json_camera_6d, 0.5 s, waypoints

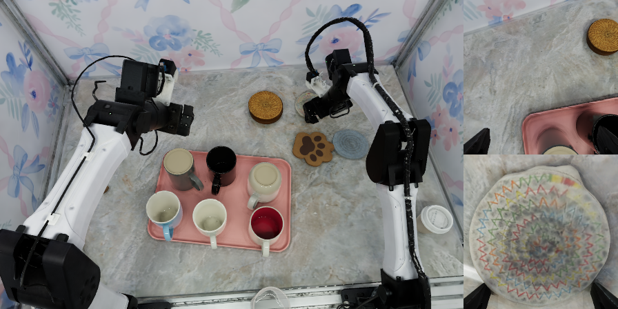R 283 -130 989, -9 27 96, 89 -40 20, 93. L -145 -100 741, 18 -17 97, 96 25 -13, 93. Camera 834, 0 -46 -89
{"right": {"position": [0.283, -0.130, 0.989], "rotation": [-0.439, -0.875, 0.203, 0.894, -0.402, 0.200], "gripper": 0.093}, "left": {"position": [-0.145, -0.100, 0.741], "rotation": [0.217, -0.954, -0.209, 0.960, 0.247, -0.131], "gripper": 0.093}}

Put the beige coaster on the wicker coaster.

{"right": {"position": [0.283, -0.132, 0.990], "rotation": [-0.438, -0.876, 0.201, 0.894, -0.401, 0.200], "gripper": 0.093}, "left": {"position": [-0.145, -0.099, 0.741], "rotation": [0.215, -0.954, -0.211, 0.961, 0.245, -0.131], "gripper": 0.093}}
